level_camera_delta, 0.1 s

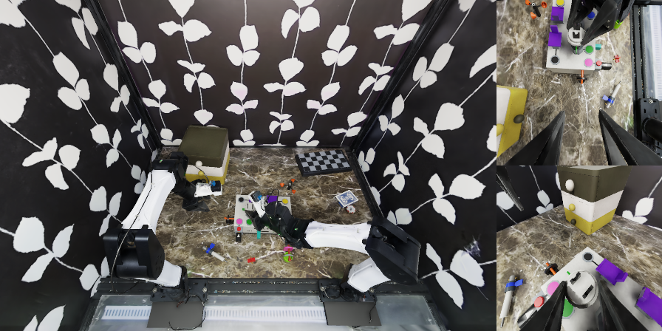R 22 746 385, -61 46 64, 73 2 68, 45. L -148 691 378, 50 86 2, 4 0 -100, 50. Camera 886, 1 77 63, 100 -1 0

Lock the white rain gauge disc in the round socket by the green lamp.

R507518497496500494490 L500500500500500500501
